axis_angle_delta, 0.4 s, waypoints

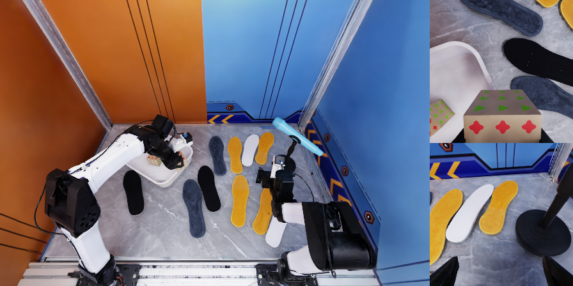R 381 -313 81, 91 -8 -41, -9 -100 -1, 92. L 388 96 148, 24 -31 -92, -81 -59 -1, 55. Camera -61 -64 788, 65 0 -76, 0 -100 -1

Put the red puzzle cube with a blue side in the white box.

right position: 0.0 0.0 0.0
left position: 8.4 3.9 0.7; rotation: -0.22 -0.09 0.97 6.1; gripper: 1.4
